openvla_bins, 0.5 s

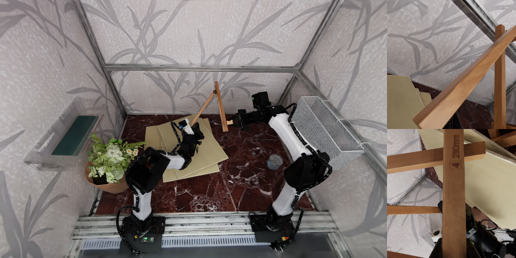R 185 -32 823, -73 17 66, 19 98 -4, 20. L 20 -24 893, 24 -77 59, 78 -21 -59, 0. Camera 876, 2 -65 -76

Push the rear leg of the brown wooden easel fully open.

128 128 128 128 128 128 0 118 126 130 127 128 130 0
